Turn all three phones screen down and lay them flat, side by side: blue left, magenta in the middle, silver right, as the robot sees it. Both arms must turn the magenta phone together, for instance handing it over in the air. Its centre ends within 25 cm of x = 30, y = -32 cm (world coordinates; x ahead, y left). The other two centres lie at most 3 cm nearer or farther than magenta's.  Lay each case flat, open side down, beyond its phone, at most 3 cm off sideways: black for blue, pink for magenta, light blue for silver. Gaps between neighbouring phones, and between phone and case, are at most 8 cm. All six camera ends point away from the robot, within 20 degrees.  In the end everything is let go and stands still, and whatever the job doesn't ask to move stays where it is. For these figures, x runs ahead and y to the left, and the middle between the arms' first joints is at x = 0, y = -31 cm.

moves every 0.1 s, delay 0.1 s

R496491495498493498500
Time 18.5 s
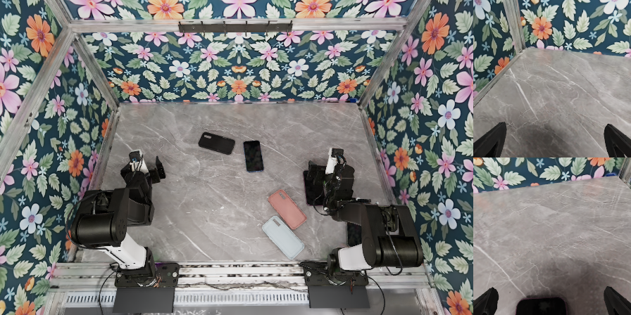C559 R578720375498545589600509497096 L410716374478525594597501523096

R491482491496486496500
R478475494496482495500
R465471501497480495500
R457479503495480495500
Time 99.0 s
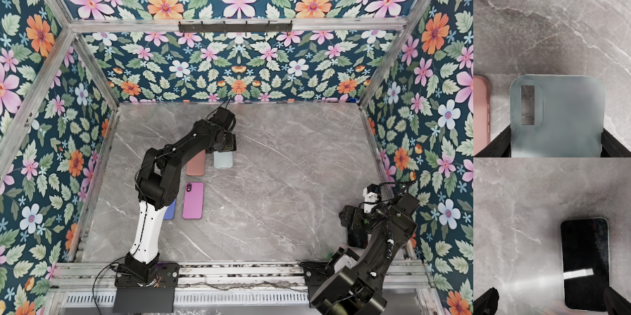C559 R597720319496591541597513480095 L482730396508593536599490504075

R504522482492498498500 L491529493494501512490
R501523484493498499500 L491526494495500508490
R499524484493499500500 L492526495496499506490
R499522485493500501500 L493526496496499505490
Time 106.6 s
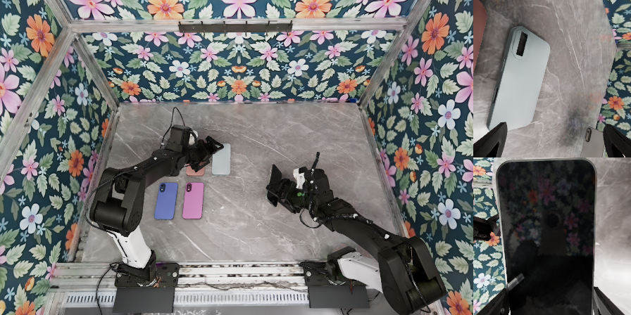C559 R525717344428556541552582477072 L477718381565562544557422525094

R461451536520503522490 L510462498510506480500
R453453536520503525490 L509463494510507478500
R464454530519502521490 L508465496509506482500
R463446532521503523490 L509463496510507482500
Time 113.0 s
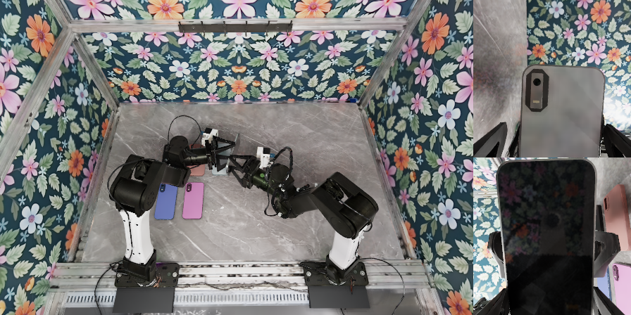C559 R492698363416503554501600497072 L496701373599501516500400504077

L501497498502501500478
R500497499 L501497498501501500484
R500497499 L501497498501501500484
R500497500 L501497498501501500484
R502497499501500500525 L500497498
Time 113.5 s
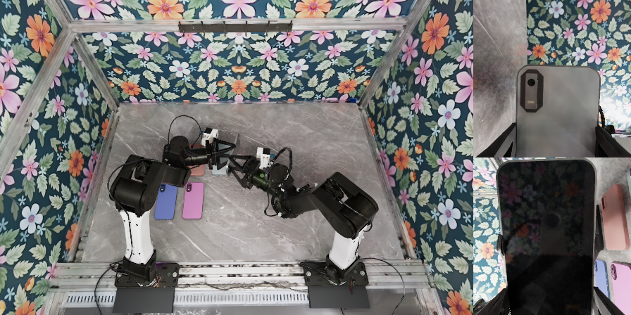C559 R492699363416503554502600496072 L496701373599501516500400504072

R503497499501500500525 L500498498
R510498497501500500518 L496497499
R516506496 L491495501
R527506495498501499500 L486496501500498501490
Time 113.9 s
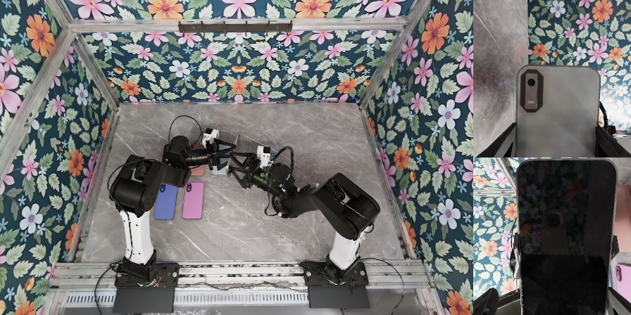C559 R492696363416501554501600499095 L496701372599502515501400504072

R536506495498503499500 L482496502499496502490
R543507502498506499500 L477499500496490507490
R545515506496507498500 L476498498495487510490
R534524505493506497500 L482497498497488510490
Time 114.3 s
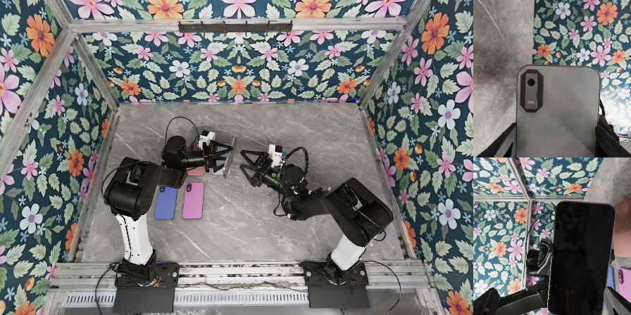C559 R505691364419495559497600505095 L491702370598508519507401510072

R529526513492506496500 L484502498497487512490
R526525521492506497500 L484511497496486516490
R522524520492505497500 L486514496495488514490
R518523529492507497500 L488513494496489516490
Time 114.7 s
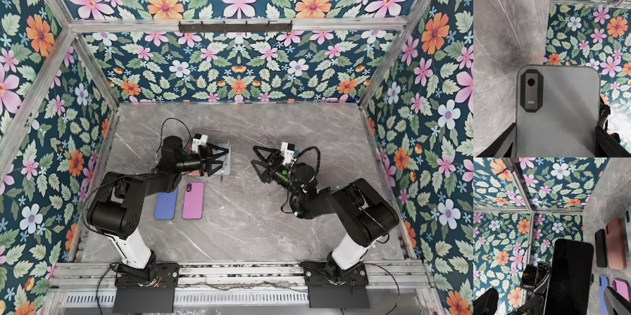C559 R514691370425494565497600506095 L487702367593522529518403514072

R512527535490507497500 L490514493496489518490
R509530531489506497500 L492513493497491516490
R509535530488508496500 L492514491497492518490
R507539526486509496500 L490517490497492521490
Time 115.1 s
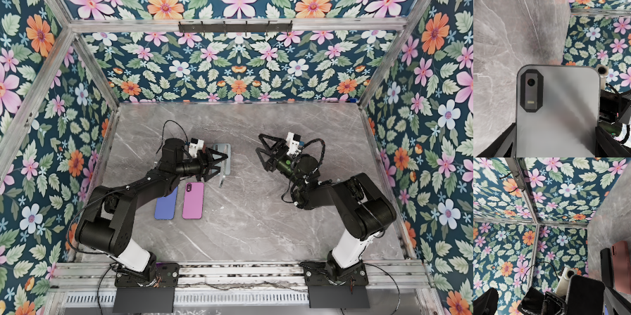C559 R516687378428490569496599510095 L486705363586537534533407518072

R505540521486508496500 L491520488498492525490
R505540514486506496500 L491518488499493526490
R504541508486504495500 L491518491500495527490
R503540506486503495500 L490517494501495527490
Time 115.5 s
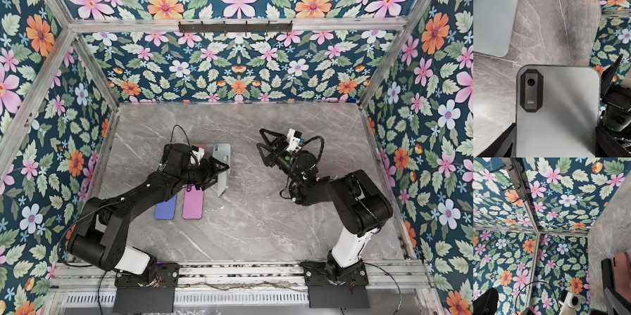C559 R517687382432490573496599510095 L485713355573560534555420523072

R502540505486502495500 L491514497503496527490
R502540505486502495500 L491513498504497527490
R502535504488501496500 L492513500505499527490
R501526502491500497500 L492514502505499527490
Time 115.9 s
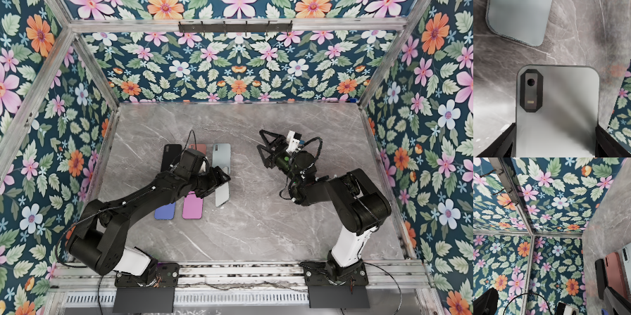C559 R517694384433498574499600503095 L484719349554578532576438521072

R501514500495500499500 L492517503504500527490
R501506499 L492522503503500527490
R501502499 L491526504503501528490
L491525504503502528490
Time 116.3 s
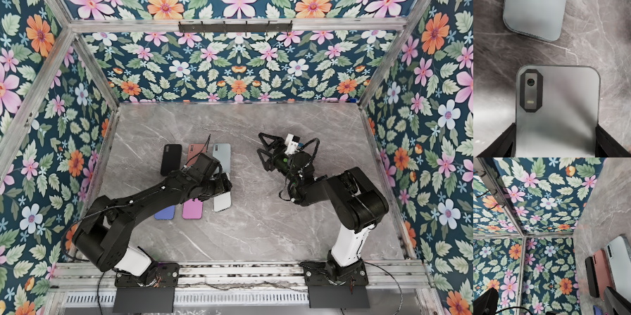C559 R517697384433502574501600499095 L484725346535589531590459515072

L491524506504503527490
L491523507504503526490
L491516509504501520490
L491515509504501518490
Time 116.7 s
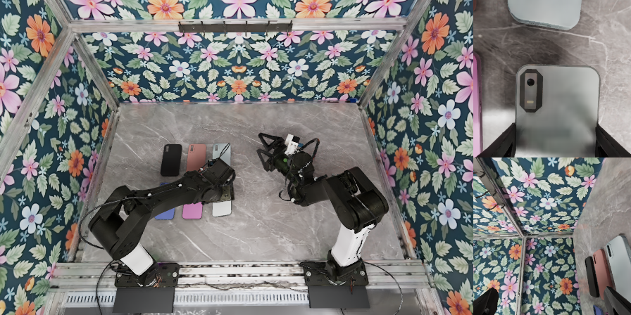C559 R517698384433502574501600498095 L483732345516594529598482506072

L492513510504501517490
L493513510504501516490
R500498500 L494512509503500514490
R500497500 L493510508503498510490
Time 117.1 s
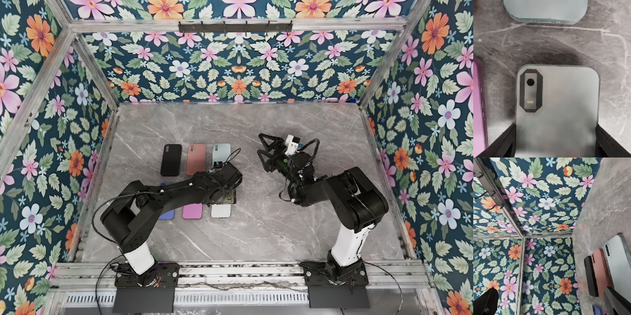C559 R517698384433502575501600497095 L482736345505595530600494500072

R500498500 L493509509503497507490
R500498500 L494510508503497505490
L495512508502496505490
L495512508502496504490
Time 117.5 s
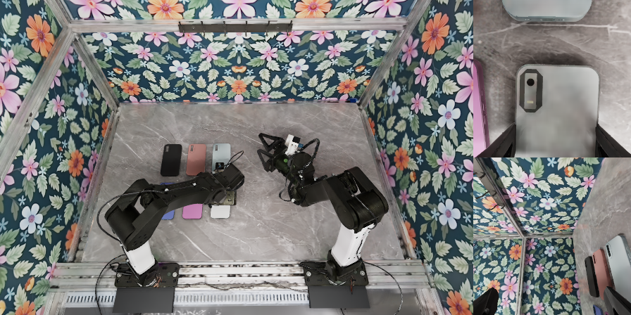C559 R517698384433502575500600498095 L482737345503595531600497499072

L494511507502496504490
L494507507502496503490
L494507506502496503490
L493507506502496504490
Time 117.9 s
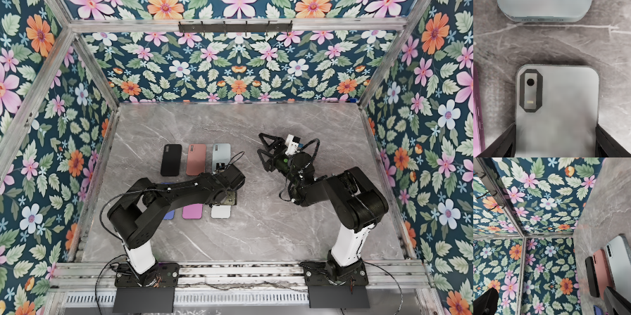C559 R517698384433501575500600498095 L483738346503595531600497499072

L493507505502496504490
L493506504501496503490
L495504503501497502490
L497503501
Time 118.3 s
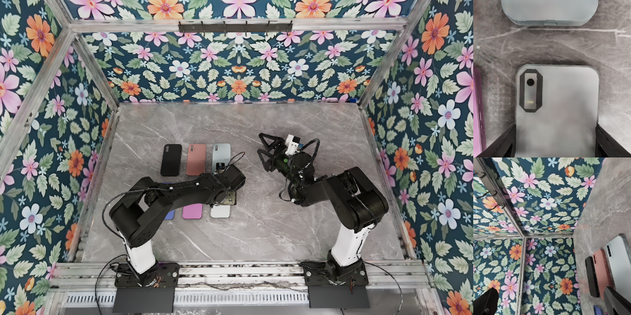C559 R517698384433501575500600498095 L482739347500594533600500501072

L498502500
L499502499
L499502498
L499502498
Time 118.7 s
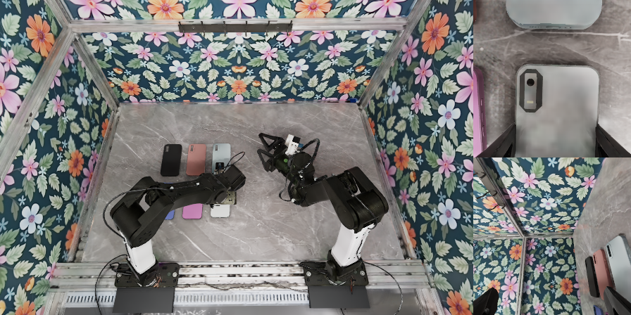C559 R517698384433501575500600498095 L481739347499594534600500502072

L499501498
L499501498
L500501498
L500501498
L499501498
L499501498
L500501498
L500501498
hold
L500501499499500500514
L500501499499500500507
L500500499499500500505
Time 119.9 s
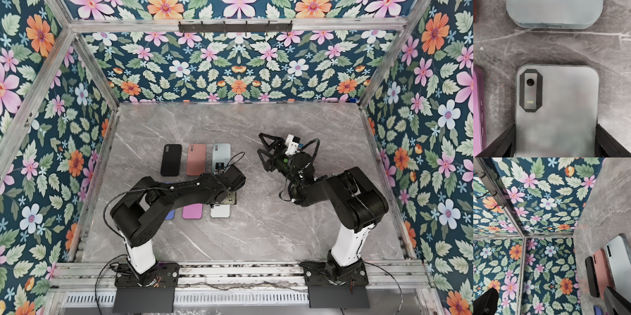C559 R517698384433501575500600498095 L481740347498594533600501502081

hold
L502498501
L502498501
L501499501
L501497501500500499516
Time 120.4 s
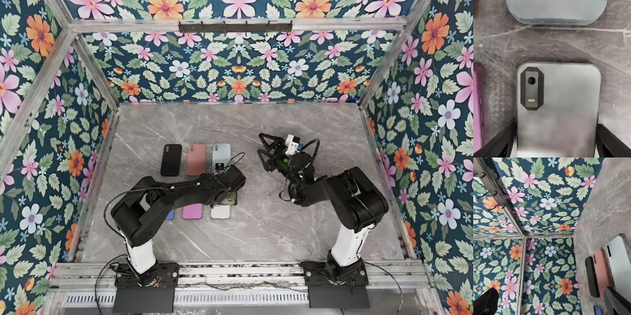C559 R517698384433501575500600498095 L481740347499594533600501502079

L501496501500500499516
L501489501501500499509
L502483502
L502470503
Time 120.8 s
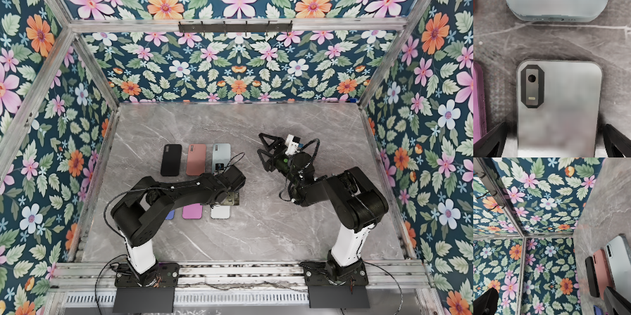C559 R517698384433501575500600498095 L481740346497595531600502502094

L503458504
L503442502503500498500
L502431499503500498500
L499428492
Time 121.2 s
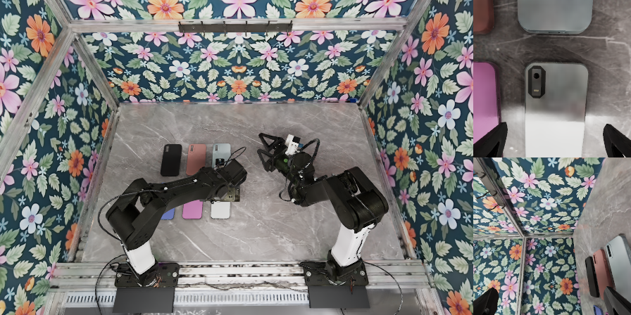C559 R517698384433501575500600498095 L482727347498595532600501502094

L496430485
L494452484
L492473488
L491490493
